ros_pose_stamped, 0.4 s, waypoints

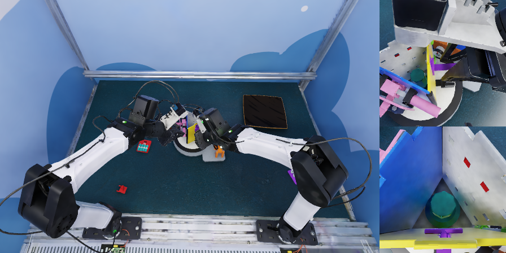R 343 -3 113, 54 38 -76, 55 -83 -2, 25. L 309 78 192, 38 -66 -65, -86 -50 0, 29. Camera -123 27 847, 57 2 -82, 2 -100 0
right_pose: {position: {x: 0.3426, y: -0.0029, z: 0.1125}, orientation: {x: -0.899, y: -0.265, z: -0.332, w: 0.111}}
right_gripper: {position: 0.0249}
left_pose: {position: {x: 0.3087, y: 0.0785, z: 0.1917}, orientation: {x: 0.786, y: -0.453, z: 0.365, w: 0.208}}
left_gripper: {position: 0.0294}

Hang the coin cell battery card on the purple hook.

right_pose: {position: {x: 0.3432, y: -0.0012, z: 0.1190}, orientation: {x: -0.896, y: -0.265, z: -0.339, w: 0.112}}
right_gripper: {position: 0.0255}
left_pose: {position: {x: 0.3086, y: 0.0783, z: 0.1918}, orientation: {x: 0.787, y: -0.454, z: 0.364, w: 0.208}}
left_gripper: {position: 0.0304}
